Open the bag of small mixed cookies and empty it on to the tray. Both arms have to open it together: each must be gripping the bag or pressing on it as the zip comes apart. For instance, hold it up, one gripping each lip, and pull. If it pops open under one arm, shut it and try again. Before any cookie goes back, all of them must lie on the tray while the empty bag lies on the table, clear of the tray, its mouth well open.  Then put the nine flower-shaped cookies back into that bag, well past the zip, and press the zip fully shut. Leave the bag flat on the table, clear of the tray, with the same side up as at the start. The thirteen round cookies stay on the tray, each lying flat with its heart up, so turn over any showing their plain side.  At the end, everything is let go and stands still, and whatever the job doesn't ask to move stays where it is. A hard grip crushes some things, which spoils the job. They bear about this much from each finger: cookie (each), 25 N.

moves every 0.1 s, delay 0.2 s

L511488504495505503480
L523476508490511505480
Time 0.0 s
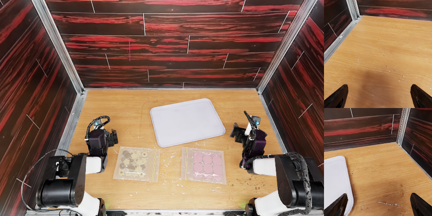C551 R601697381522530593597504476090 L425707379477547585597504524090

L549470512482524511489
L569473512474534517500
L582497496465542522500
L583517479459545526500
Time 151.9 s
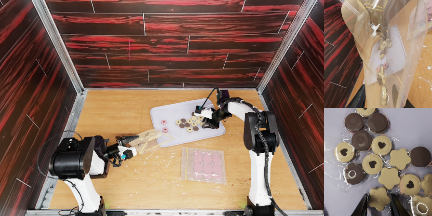C551 R555723400452587513527501596030 L473699362587509548524576440036

R500501498499499500495
R500501498499499500507
R500501498
R500501498
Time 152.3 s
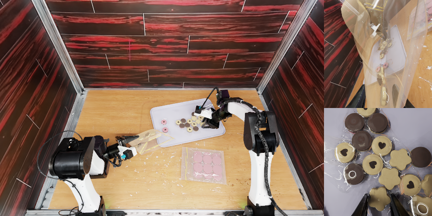C551 R555723400452587513527501596029 L473699362587509548524576440036

R500501498
R500501498
R500501498
R500501498
R500501498
R500501498
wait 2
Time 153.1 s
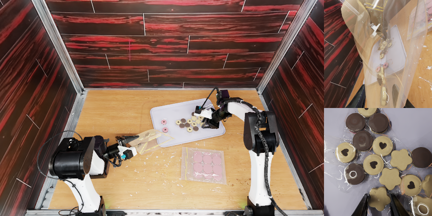C551 R555723400452587513527501596029 L473699362587509548524576440036

hold
R500490500
R500479500
R500468502
R501458508504501500500
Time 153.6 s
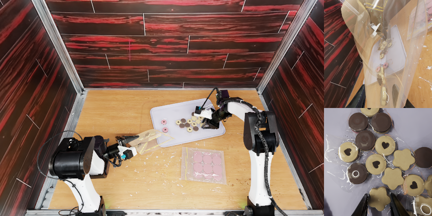C551 R555723398452587510526503597030 L473699362587509548524576440036

R498449502506504500500
R496443492506506500500
R488439467506512499500
R482438448505517498500
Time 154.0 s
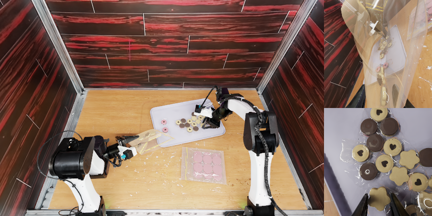C551 R554718395453588505526509596030 L473699362587509548524576440036

R478435435504522498500
R476430438506525498500
R469429444506529498500
R463432444504533498500
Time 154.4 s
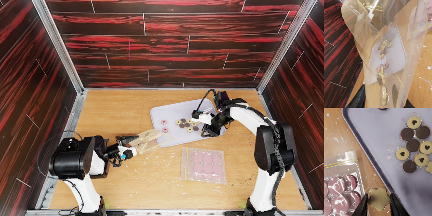C551 R547703372457590505536512593030 L473699362587509548524576440036

R446441453501536498500
R436450462498540498500
R423456481498543498500
R415457495499546500500
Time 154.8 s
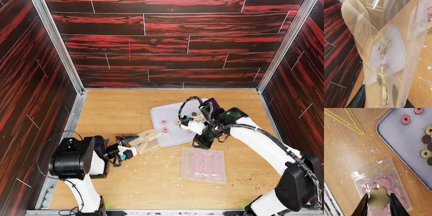C551 R531685348464593512553510584030 L473699362587509548524576440036

R426467505500543500500
R442474507500539501500
R473480510502529502500
R493481513504521503500
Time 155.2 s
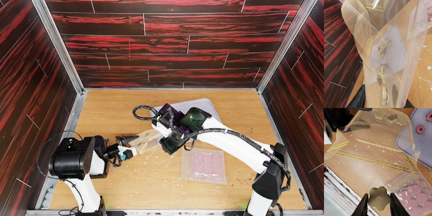C551 R501676340474595515575510566030 L473699362587509548524576440036

R504483513505514504500
R500482515507510506500
R496482516507507507500
R494481516508506508500
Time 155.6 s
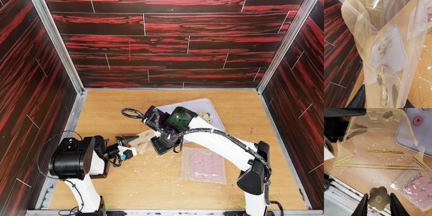C551 R498675340482597516585507552030 L473699362587509548524576440036

R493482514507504508500
R494485511506503507500
R496487507504501505500
R498489504503500504500
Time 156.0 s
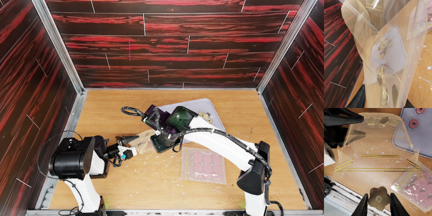C551 R498674342480596520587508549030 L473699362587509548524576440036

R500491502502500503500
R501496500
hold
R501504500
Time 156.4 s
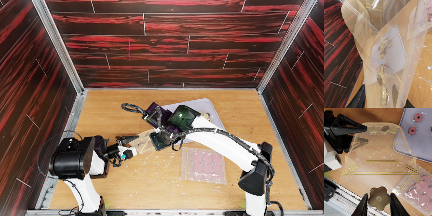C551 R496671343476594524587510549030 L473699362587509548524576440036

R501506499
R501506499
R501505499
R501505499
R501505499
R501505499
R500504499
R500503499
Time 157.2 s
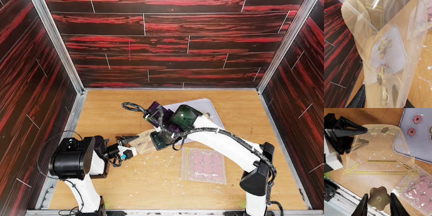C551 R497670343476594524587510548030 L473699362587509548524576440036

R500502499
R500502500
R494514508
R487526516500500499500
R484533521
R482535522
R484526517
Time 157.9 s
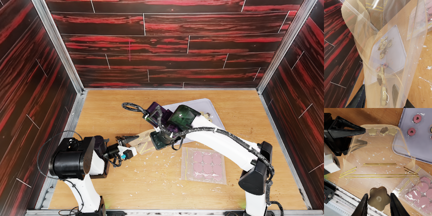C551 R496674345477594524587509548030 L473699362587509548524576440036

R485516514
R488508509501499502514
R492505505501499501509
R494503503
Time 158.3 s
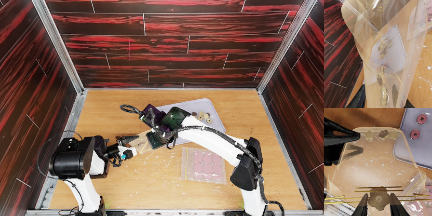C551 R493682350478595524588508547032 L473699362587509548524576440036

R494500503
R494500503
R495500503
R495500503
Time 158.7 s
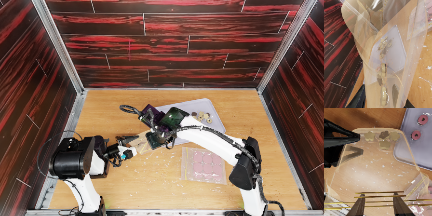C551 R492683350479595524588508547039 L473699362587509548524576440036

R498494499
R501488495
R508478487
R514470480
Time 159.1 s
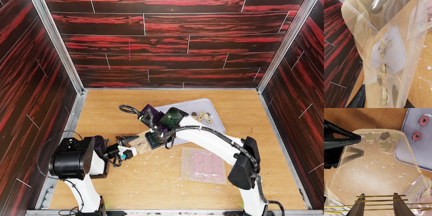C551 R492683351478595524588508547039 L473699362587509548524576440036

R519461476
R520453472
R528464479502502502508 L507500504
R538482487502505501508 L513501508
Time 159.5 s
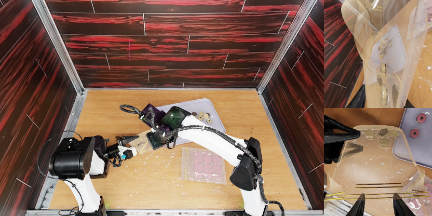C551 R494679348479595523587508548039 L473699362587509548524576440036

R567507498503509499505 L501500502
R587523507506513499500 L484498495
R598531526509517500500 L492499500
R593528540513516503500 L510499506
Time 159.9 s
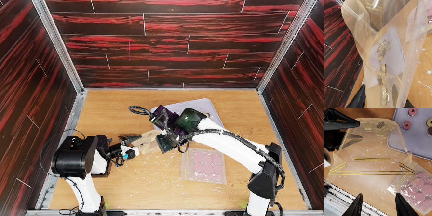C551 R507677343481595524589507545046 L476700362588510546523576439036

R566530567515514504500 L512498503
R546536585514511502500 L498498500
R521537602513508502500 L489498500
R508541608512506501500 L492498499
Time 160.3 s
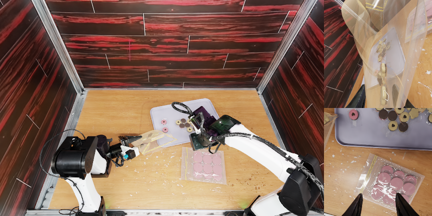C551 R539689356488594533597503525046 L476700362589510545523576439036

R500537611512505501500 L499497497
R497529615513505502500 L500497497
R497519599513505502500 L500497497
R500515581510505501500 L500497497
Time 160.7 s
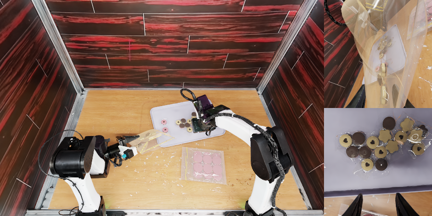C551 R545707388494592538599500515046 L474700362587510548525576439036

R501507544506503500500 L500497498
R500499520504501500500
R501496504
R501495501
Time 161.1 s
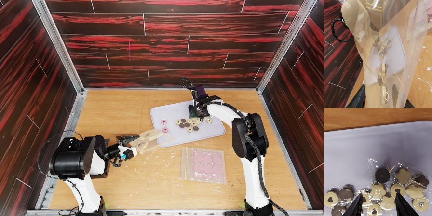C551 R545714412495588546600501510046 L474699361588509547524576440036

R501495501
R501496501
R501496501
R501496500
R501496500
R500497499
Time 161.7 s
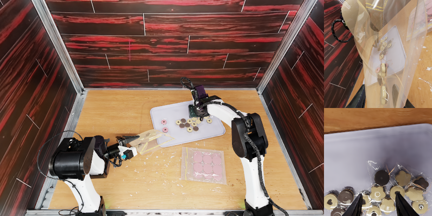C551 R545714413495588547600500510046 L474699361588509547524576440036

R500497499
R500497499
R500497499
R500498499
R500497499
R500497500
R500496500
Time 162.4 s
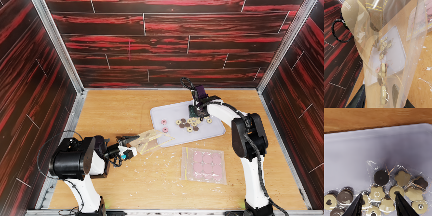C551 R545714413495588547600500510046 L474699361588509547524576440036

R499498500
hold
hold
hold
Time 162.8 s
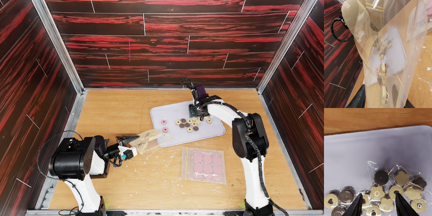C551 R545713413495588548600500510046 L474699361588509547524576440036

R501504505500501500495
R501506510500501500495
R501507513500501500494
R501509515500501500494
R502516514498501499494
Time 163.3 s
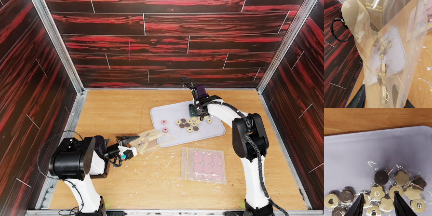C551 R545712414495587549600500510042 L474699361588509547524576440036

R503523510496501499500
R503525509495501499500
R504524508495500499500
R503521507496500499500
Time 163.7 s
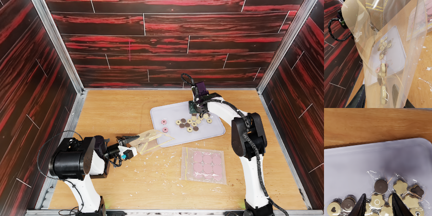C551 R545710418494586551600501509036 L474699361588509547524576440036

R502519504496500499500
R501519501496500499500
R500518500496499499500
R500519500496499499500
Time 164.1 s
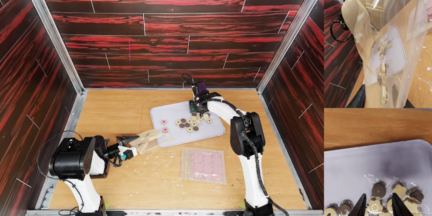C551 R546711420495586551600501508036 L474699361588509547524576440036

R500519500496499499500
R500517500496500499500
R500511499497500500500
R500503500
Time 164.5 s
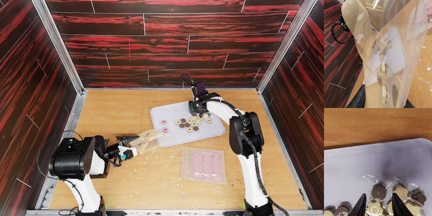C551 R546713420495586550600500508036 L474699361588509547524576440036

R500497501
R499496501
R499497501
R499498500
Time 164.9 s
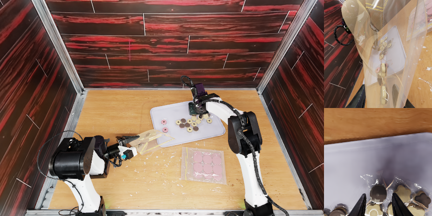C551 R546717420496588548600500508036 L474699361588509547524576440036

R499498500
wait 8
R499505501
R499511501
R499516501
R499522501
R500525499
R501528497
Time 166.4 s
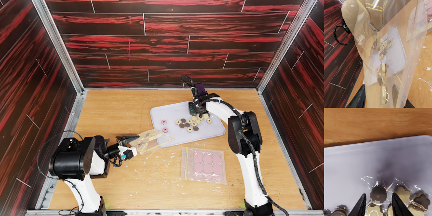C551 R546716421496587549600500508036 L474699361588509547524576440036

R501525497
R501522497
R501518497498500499495
R501517497498500499495
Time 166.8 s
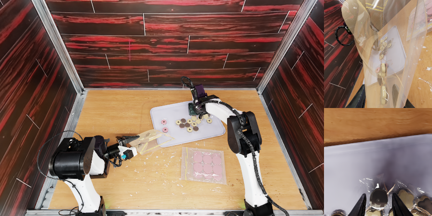C551 R546719421495587550600501508036 L474699361588509547524576440036

R501518496498500499494
R501518496498500499494
R501516496498500499494
R500511497
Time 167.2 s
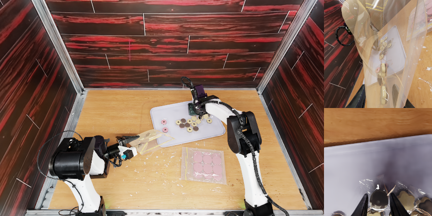C551 R546720421495587550600501508029 L474699361588509547524576440036

R500508497
R501508496
R501508496
R501508496
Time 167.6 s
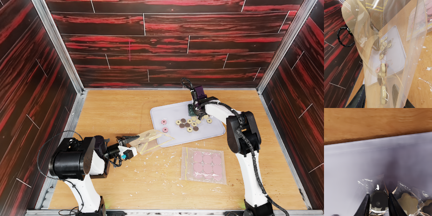C551 R546721421495586550600501508025 L474699361588509547524576440036

R502507496497500499500
R502507496497500499500
R502507496
R501507496
R501507496
R501506496
R501506496
R502506496
R502506496
R501506496
R501506496
R501506496
R502506496
R501506496497500499516
R501506496497500499516
R501505496498500499509
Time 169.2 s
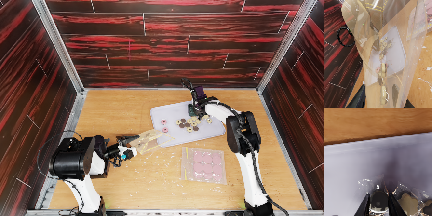C551 R546722421495586550600501508028 L474699361588509547524576440036

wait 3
R500488499
R500478499
R500469500
R500459502
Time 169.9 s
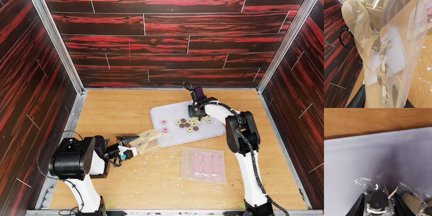C551 R546723421496587548600500508040 L474699361588509547524576440036

R499455502503500501507
R497451505506500503507
R496454505508500503500
R496454506510500504500
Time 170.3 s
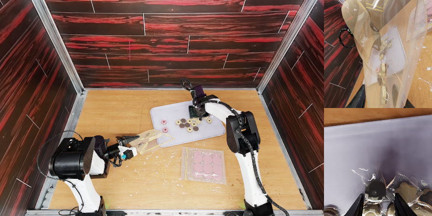C551 R547723417499591541600498508044 L474699361588509547524576440036

R494452510512500504500
R495451512512500505500
R495451514513500505500
R495451514513500505500
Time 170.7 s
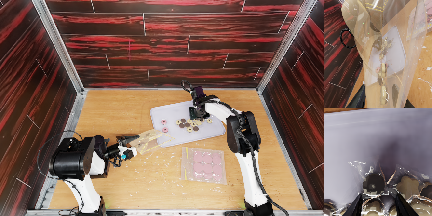C551 R548723414500593538600497508046 L474699361588509547524576440036

R494451514513500505500
R494451515513500505500
R494453515512500504500
R495460513511500504500
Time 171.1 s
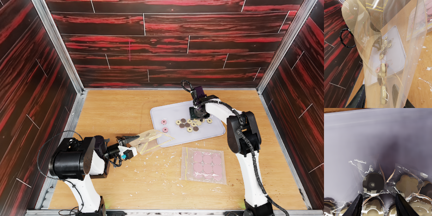C551 R548722414499592539600497508046 L474699361588509547524576440036

R496471510508500503500
R497484507505500502500
R498495504
hold
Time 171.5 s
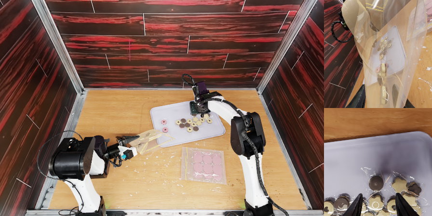C551 R547712417496588547600500508046 L474699361588509547524576440036

hold
hold
R500503500
R500504499
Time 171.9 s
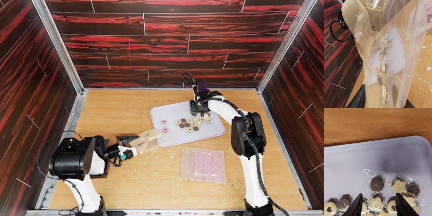C551 R547710418496587549600500508046 L474699361588509547524576440036

R501504499
R501504499
R501504499
R500504499
R500504499
R501491498498493499500
R502479498496486499500
R503475496496470498500
R506478494496457498500
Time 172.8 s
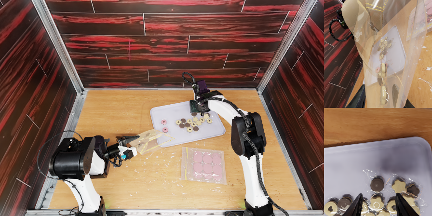C551 R546709418495587548599500510046 L474699361588509547524576440036

R509515488496451497500
R507543484497450498500
R500545484499458500500
R494534486500466501500
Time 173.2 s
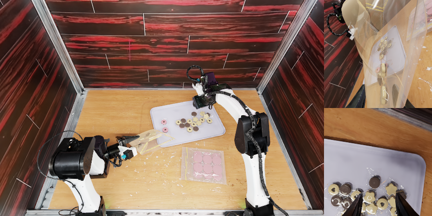C551 R549703420479588544591500542046 L474699361588509547524576440036

R492517494502477502500
R493507497502485502500
R496507497500491501500
R499509497499495501500
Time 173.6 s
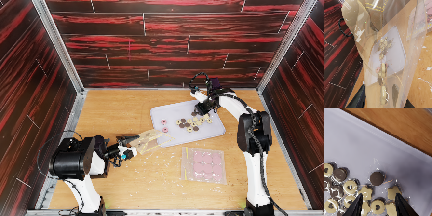C551 R549711416468588535576501565046 L474699361588509547524576440036

R500509497499497500500
R500509497498497500500
R500509497
R501509497
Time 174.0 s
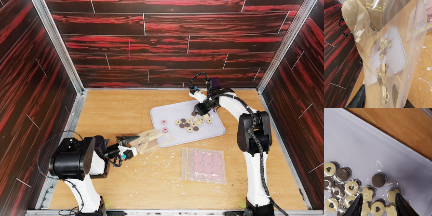C551 R548710417466587535572500570046 L474699361588509547524576440036

R501506497
R500501498
R500499498
R500499498
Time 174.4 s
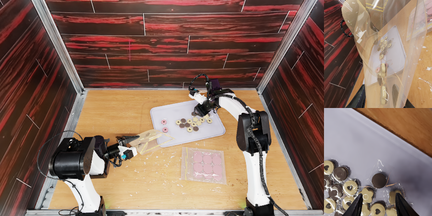C551 R548713416465587534570501571046 L474699361588509547524576440036

hold
hold
hold
hold
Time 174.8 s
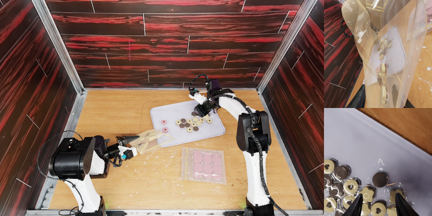C551 R548713416465588533570502571046 L474699361588509547524576440036

hold
R500498501
R500498501
R492505510
R485513519501501501500
R486519518
R492525508
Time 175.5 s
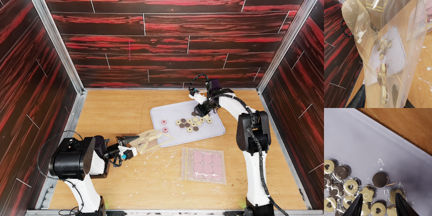C551 R548713417465588533570501571046 L474699361588509547524576440036

R494525500
R494522500
R494521500
R495521499
